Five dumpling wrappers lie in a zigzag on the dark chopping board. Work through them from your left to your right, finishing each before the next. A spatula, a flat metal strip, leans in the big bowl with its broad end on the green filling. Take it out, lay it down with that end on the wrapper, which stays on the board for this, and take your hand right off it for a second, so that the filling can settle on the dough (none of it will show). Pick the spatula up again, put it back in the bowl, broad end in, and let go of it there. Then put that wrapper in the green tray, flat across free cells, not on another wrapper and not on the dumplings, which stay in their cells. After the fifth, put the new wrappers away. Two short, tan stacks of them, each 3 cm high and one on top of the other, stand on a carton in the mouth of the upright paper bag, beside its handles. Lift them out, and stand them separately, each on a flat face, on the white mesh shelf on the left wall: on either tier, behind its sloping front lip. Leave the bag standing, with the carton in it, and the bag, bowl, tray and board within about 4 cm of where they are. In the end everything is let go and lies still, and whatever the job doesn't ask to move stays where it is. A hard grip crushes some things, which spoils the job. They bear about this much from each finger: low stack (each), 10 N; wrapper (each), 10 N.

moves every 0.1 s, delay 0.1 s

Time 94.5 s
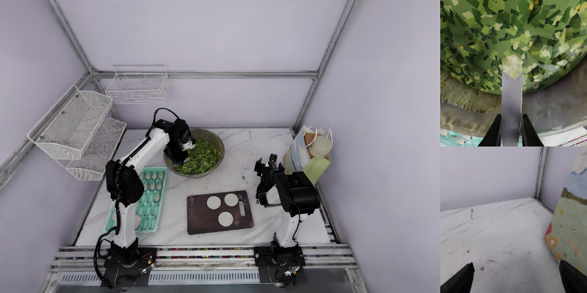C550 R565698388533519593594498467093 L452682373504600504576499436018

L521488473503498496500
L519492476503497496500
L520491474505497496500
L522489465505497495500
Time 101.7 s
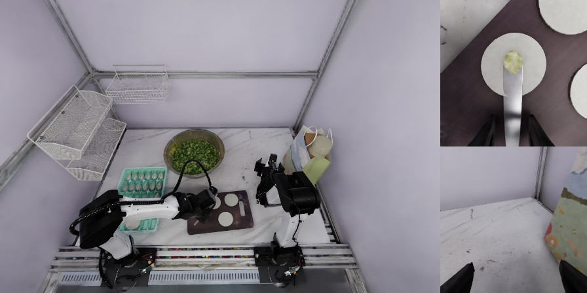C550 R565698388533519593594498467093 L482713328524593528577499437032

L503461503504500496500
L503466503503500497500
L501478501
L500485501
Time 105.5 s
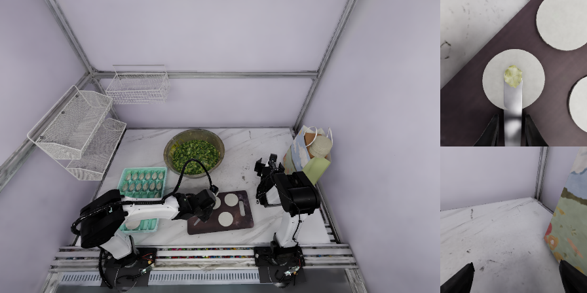C550 R565698388533519593594498467093 L484713331529590533577499437023

L497506495498501502495
L497506495498501502495
L496505495498500502495
L496506495498500502495
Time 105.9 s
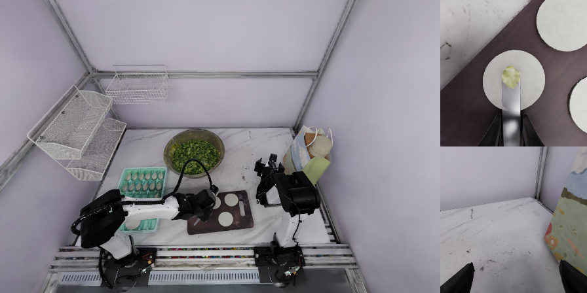C550 R565698388533519593594498467093 L484713331529590533577499436019

L496506495498500502495
L496498495497500502507
L496491495497500502500
L496484495498500502500
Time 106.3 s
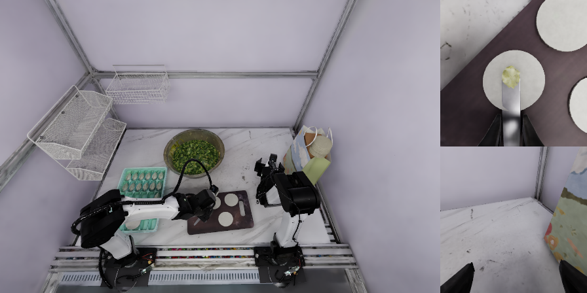C550 R565698388533519593594498467093 L484713331529590533577499436019

L496477495498500502500
L498474496
L501472499
L505474501
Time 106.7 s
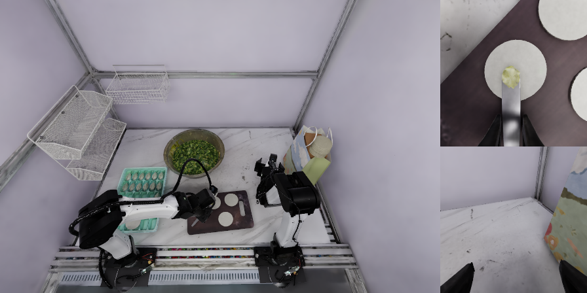C550 R565698388533519593594498467093 L482712329525592529577500436019

L506476502502500497500
L506479503502500496500
L507479503502500496500
L508478504503500495500
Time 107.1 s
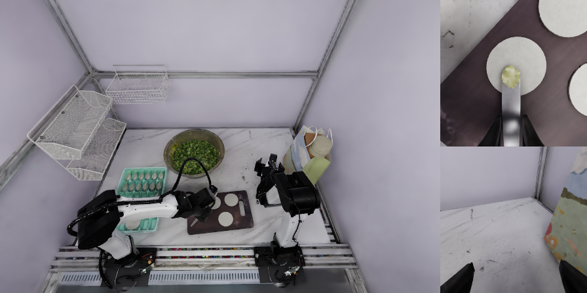C550 R565698388533519593594498467093 L481711328524593528577500436019

L508478504503499496500
L508481504503499496500
L505488503502499497500
L500497502
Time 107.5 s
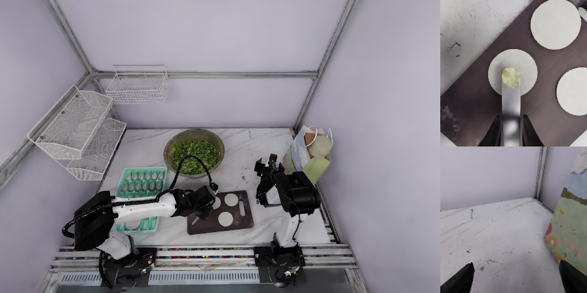C550 R565698388533519593594498467093 L484706330528591530577498436019

L498501501
L498502500
hold
hold
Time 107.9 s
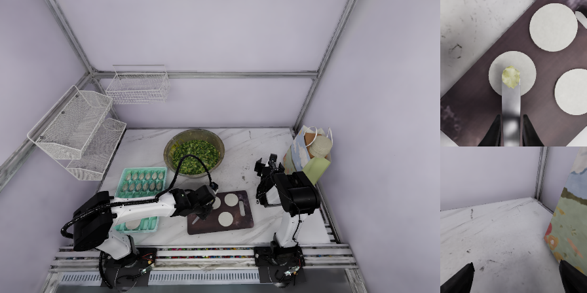C550 R565698388533519593594498467093 L484706330528591530577498436019

L499501501
L499502501
hold
hold
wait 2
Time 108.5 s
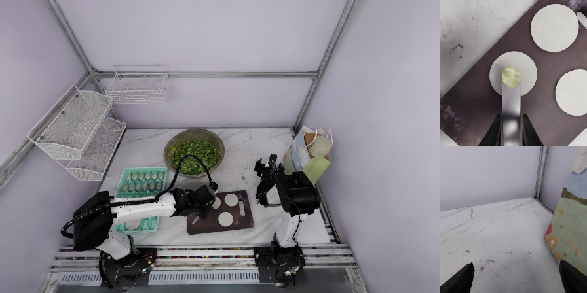C550 R565698388533519593594498467093 L483706330527591531577498437019

L498492502499501502500
L496482504498501502500
L494465509496501504500
L492451514495501504500
L486443520492502505500
L477446520489503508500
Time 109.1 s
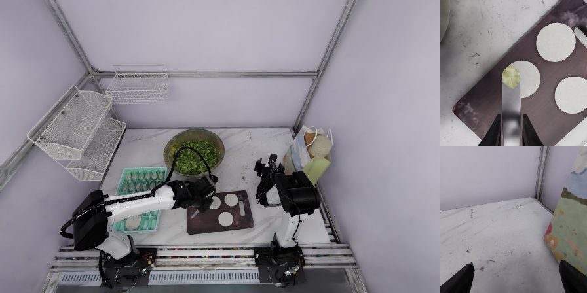C550 R565698388533519593594498467093 L483693336525592531579499439019

L470460520488504509500
L468477518487506511500
L469492514485507511500
L471499516486507510500
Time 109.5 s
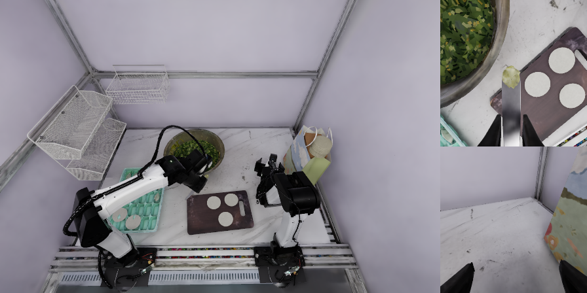C550 R565698388533519593594498467093 L474679348520594526580500440019

L473499520488507507500
L475499522489507506500
L476501525490507505500
L477503526490507504500
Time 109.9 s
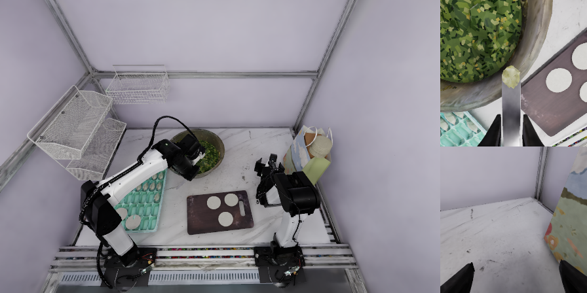C550 R565698388533519593594498467093 L465677358514597520580501440019

L477505526490506503500
L477508526490506503500
L478512526490506503500
L479514525489506503500
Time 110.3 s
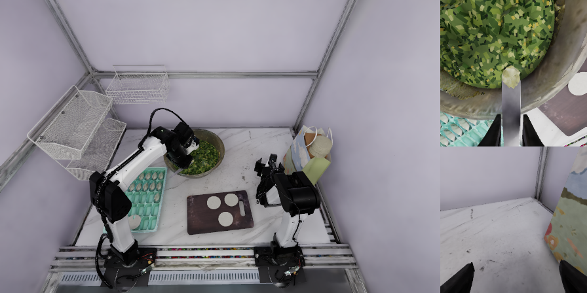C550 R565698388533519593594498467093 L457678370509598516580502439019

L482521520487506505500
L486524514486505506500
L489526507486505506500
L492520501488504504500
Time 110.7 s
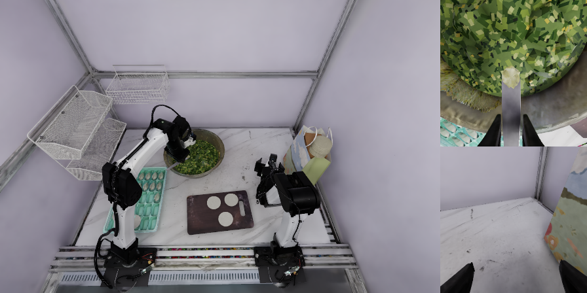C550 R565698388533519593594498467093 L452684379504600507578501438019

L494518497489503504500
L495515496490502504500
L496516496490502504500
L495517496491502504500
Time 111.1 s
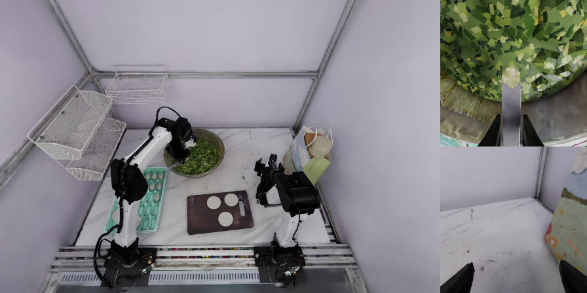C550 R565698388533519593594498467093 L451688380501600501577500437019

L495516495491502503500
L495514495492501503500
L496513496493501503500
L496514495493501503500
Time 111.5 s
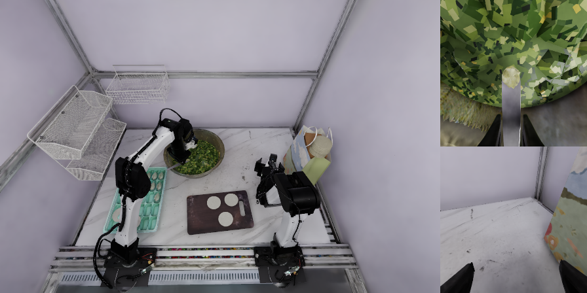C550 R565698388533519593594498467093 L450691381498600498577500436019

L497511495493501502500
L497509495493501502500
L498507495494501501500
L497506494494501501500
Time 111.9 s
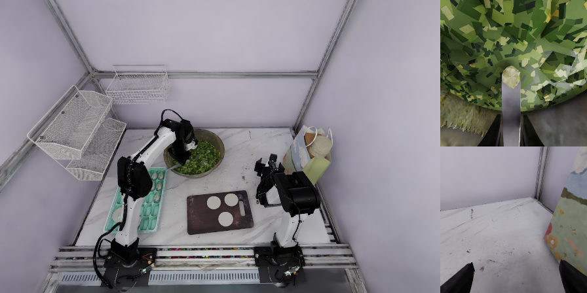C550 R565698388533519593594498467093 L450692381497600497577500436019

L497506493494501501500
L497506493494501501528
L498505494495501501528
L499504496497500500517
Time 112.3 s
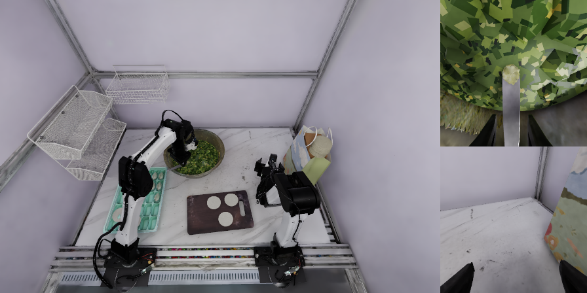C550 R565698388533519593594498467093 L450693380496600494577499436046

L500502497
hold
hold
hold
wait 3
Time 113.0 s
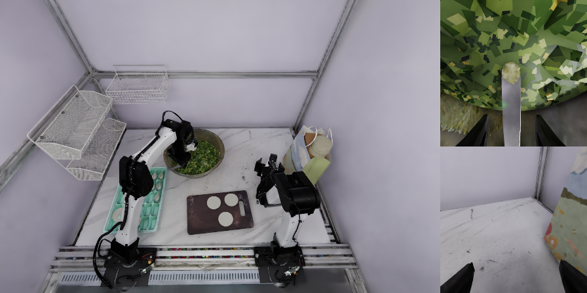C550 R565698388533519593594498467093 L449694380495600493577499436046

hold
L501498501
L501498501
L501498501
L501498501
L500498501
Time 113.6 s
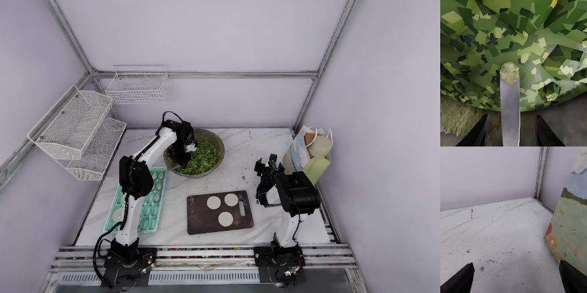C550 R565698388533519593594498467093 L449695380496600492577498436046

L500498500
L500498500
L500498500
L500488500503500498500
L500477500506500495500
L506462496511500491500
L511449492515500488500
L522456484512500490510
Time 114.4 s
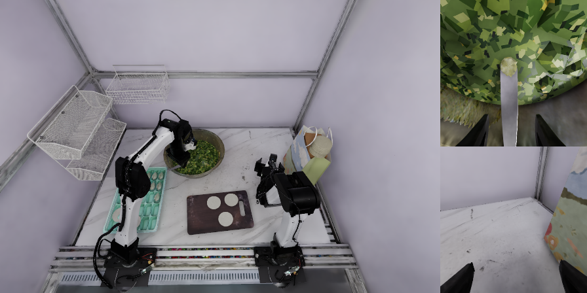C550 R565698388533519593594498467093 L449687378501600498577498436046

L531469479507500494510
L539485474502500498506
L529498480
L525499478498498500509
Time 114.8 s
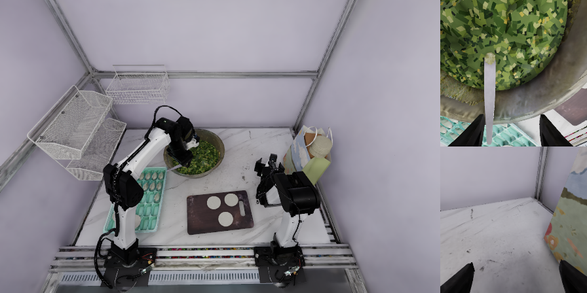C550 R565698388533519593594498467093 L459678371506600505575499433055

L524499476498497501508
L528498470499497501505
L524495476
L523494475501498500508
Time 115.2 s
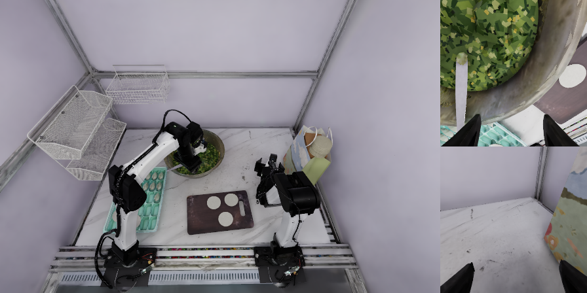C550 R565698388533519593594498467093 L468679363505600502575497433063

L524494476501497500508
L528495472501497500500
L523496478
L522502478501498501509
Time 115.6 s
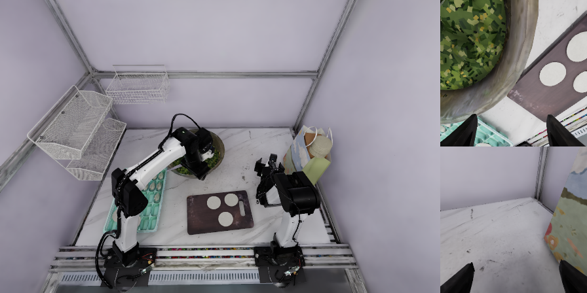C550 R565698388533519593594498467093 L476679355506600502574497433070

L521508478502497501509
L524512475502496501505
L526519477502497501500
L525525483502497501500
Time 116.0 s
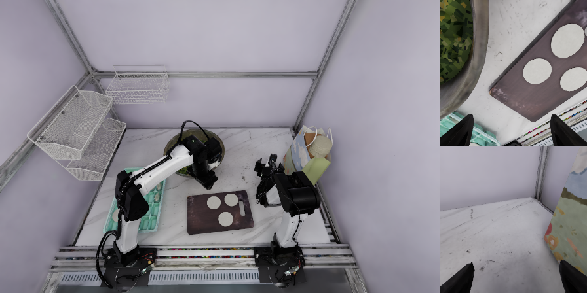C550 R565698388533519593594498467093 L482684346504600499575497434079

L521531489502497501500
L518535493501497501500
L515536496501497502500
L514535497
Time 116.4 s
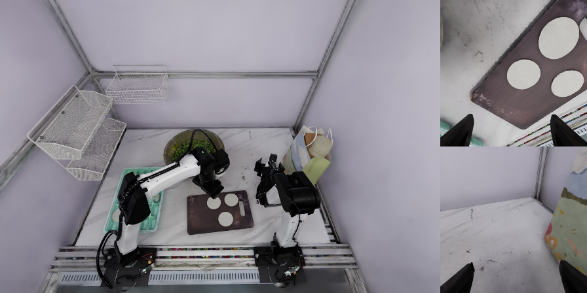C550 R565698388533519593594498467093 L487692341503600498576497435079

L511529499
L509527500500499502500
L508524501
L507524500
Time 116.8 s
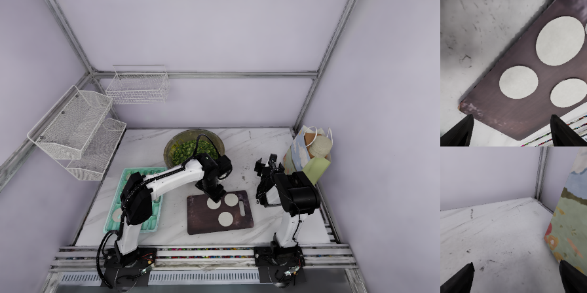C550 R565698388533519593594498467093 L489697340503600498576497436079

L506524498500500503500
L506521497500500503500
L506520497500500503500
L504520497499500504500
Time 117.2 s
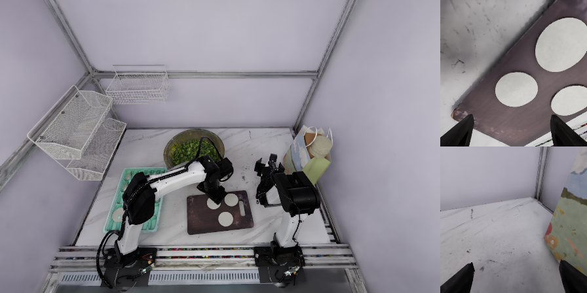C550 R565698388533519593594498467093 L490701340503600498576497436079

L503520498499500504500
L503519498499500504500
L502515498
L502513498
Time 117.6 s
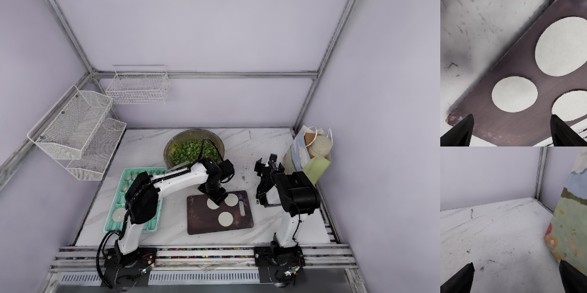C550 R565698388533519593594498467093 L491704340502600497577497436079

L501511498
L501511498
L501511498
L501511498
L500510498
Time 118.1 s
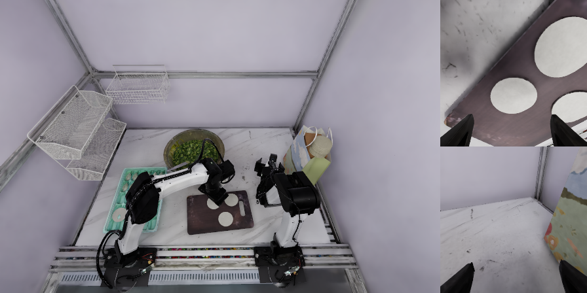C550 R565698388533519593594498467093 L491705339501600496576497436079

L500505500
L499501502
L499500502
hold
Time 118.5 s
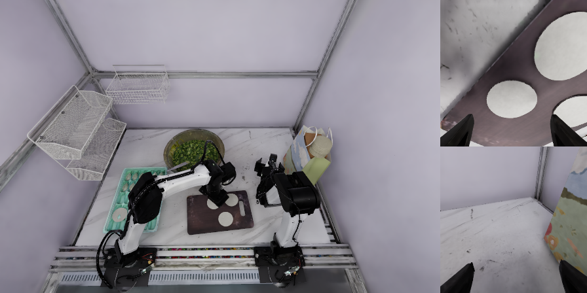C550 R565698388533519593594498467093 L491707339499600497576498436079

hold
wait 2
L500507500
L499513499
L499519499
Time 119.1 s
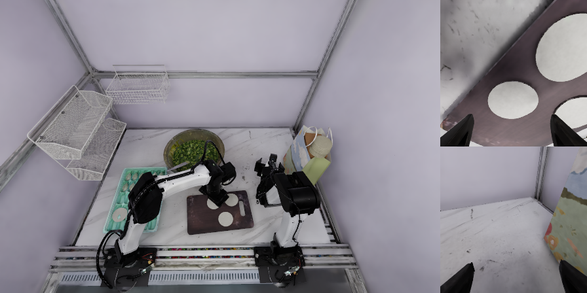C550 R565698388533519593594498467093 L491708339499600497577499436079

L499522499
L501517500
L502513501
L502507501
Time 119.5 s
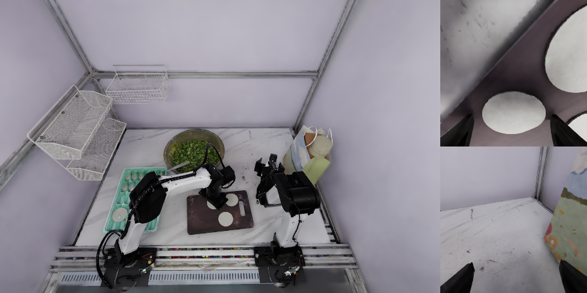C550 R565698388533519593594498467093 L490714338498600496577499436079

L502504501
L502504501
L502505501
L502505501
L502505501
L502505501501500499495
L502505501501499499495
L501505501501499499495
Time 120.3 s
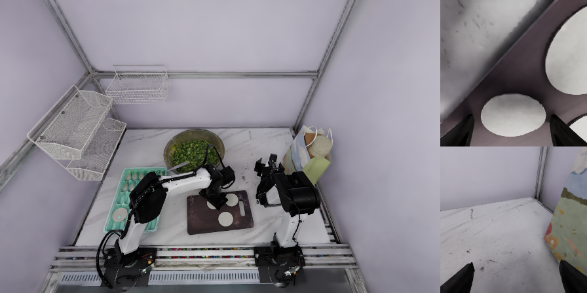C550 R565698388533519593594498467093 L491714338499600496576498435075

L500505502501499499495
L500505502501499500495
L500505502501500500495
L500505501500500500495
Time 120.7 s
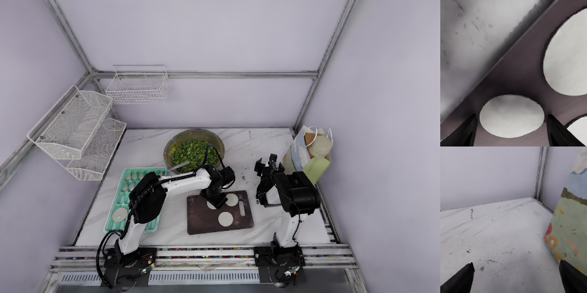C550 R565698388533519593594498467093 L491714338500600497577498436070

L499505501500500500495
L499505500500500501495
L498505500
L498504500
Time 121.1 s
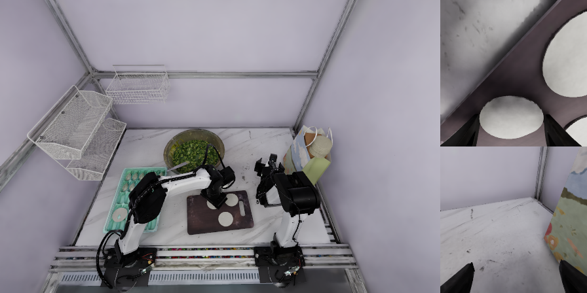C550 R565698388533519593594498467093 L491714339500600498577498436065

L498505500
L498497500
L498489500
L498482500
L499475500
L500473500
L499474500
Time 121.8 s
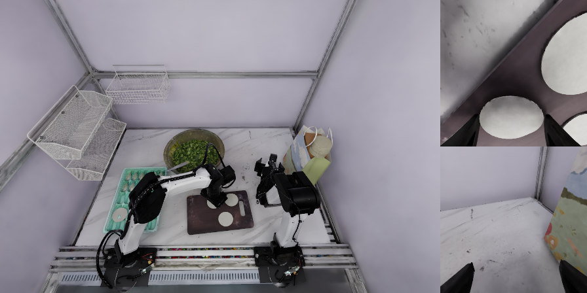C550 R565698388533519593594498467093 L492711339500600498577499436065

L497480498
L497482498
L499484498
L500484499
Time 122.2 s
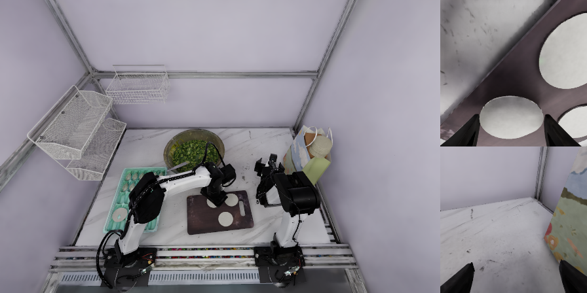C550 R565698388533519593594498467093 L491710339499600497577499436065

L500484500
L501484500
L501486500
L500490499
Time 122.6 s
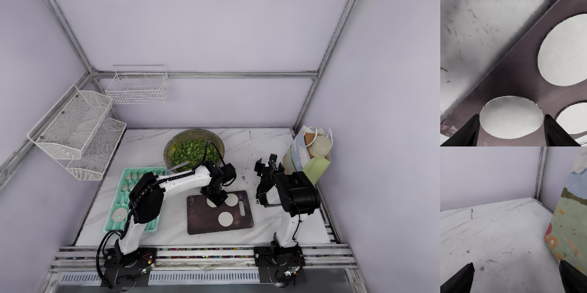C550 R565698388533519593594498467093 L491708339499600498577499436065

L499493499
L499494499
L501494500
L502495501
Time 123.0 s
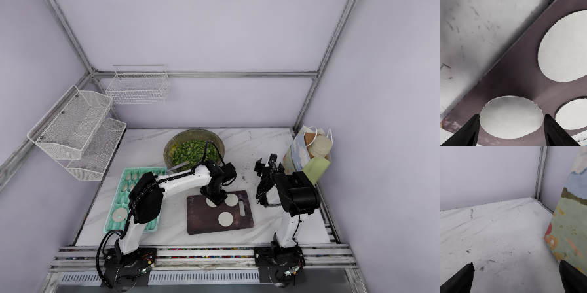C550 R565698388533519593594498467093 L491707339498600497577500436065

L502496500
L501498500
hold
hold
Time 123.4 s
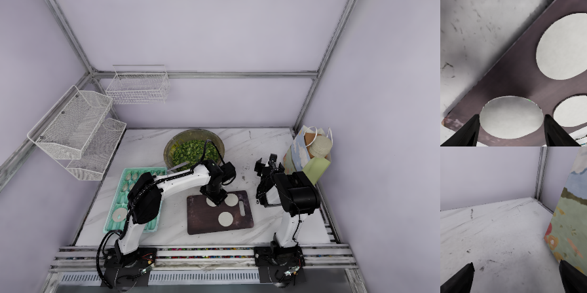C550 R565698388533519593594498467093 L491706339499600498577499436065

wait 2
L494494499
L488488498
L474483496
L461484493
L459490494498501502500
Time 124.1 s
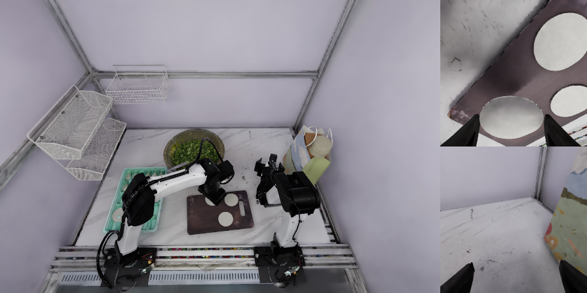C550 R565698388533519593594498467093 L487700337502600500577498436065

L458494495497501502500
L457497494497501502500
L453498492497502503500
L465499494498502502500
